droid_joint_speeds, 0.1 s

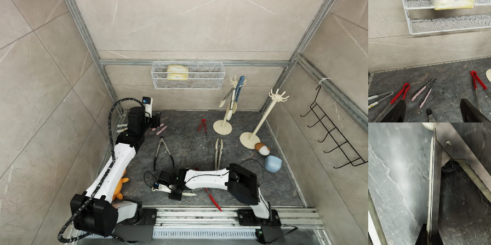R joints 75 122 86 -42 -2 -8, 112 123 15, 3 20 -98, 99 -13 0, 5. L joints -11 73 67 -16 -1 0, 412 230 327, 92 -16 -36, -17 -98 0, 66. Camera -114 72 885, 64 0 -77, 1 -100 1

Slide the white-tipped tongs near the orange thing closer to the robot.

[0.01, -0.01, 0.00, -0.02, 0.00, 0.01, 1.00, 0.00, 0.00, 0.00, 0.00, 0.00, 0.00, 0.29]
